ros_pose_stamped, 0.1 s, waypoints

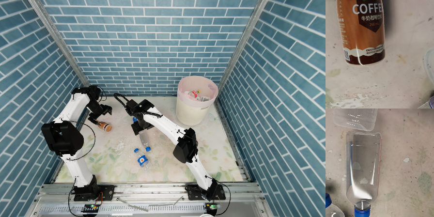R 313 40 154, 16 5 -99, 47 -88 3, 94. L 395 319 145, 2 -8 -100, 85 -52 6, 94. Camera -55 -60 797, 64 -1 -77, -1 -100 1
right_pose: {position: {x: 0.3132, y: 0.0405, z: 0.1539}, orientation: {x: -0.967, y: -0.240, z: -0.085, w: 0.004}}
right_gripper: {position: 0.0941}
left_pose: {position: {x: 0.3947, y: 0.3186, z: 0.1446}, orientation: {x: 0.871, y: 0.489, z: -0.009, w: 0.040}}
left_gripper: {position: 0.0943}

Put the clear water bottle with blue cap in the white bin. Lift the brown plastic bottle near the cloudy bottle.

right_pose: {position: {x: 0.3039, y: 0.0460, z: 0.1370}, orientation: {x: -0.970, y: -0.237, z: -0.063, w: 0.000}}
right_gripper: {position: 0.0950}
left_pose: {position: {x: 0.3919, y: 0.3309, z: 0.1429}, orientation: {x: 0.867, y: 0.497, z: -0.010, w: 0.025}}
left_gripper: {position: 0.0950}
